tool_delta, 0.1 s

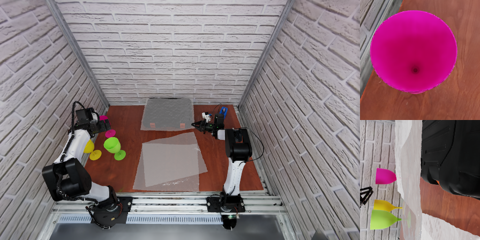R 102 778 590, -92 19 35, 23 97 9, 2. L -488 704 514, -22 75 63, 94 -1 34, 94. Camera 891, 1 78 63, 100 -1 0

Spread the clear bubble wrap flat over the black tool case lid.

R528509518502498510498 L516497490500510501500
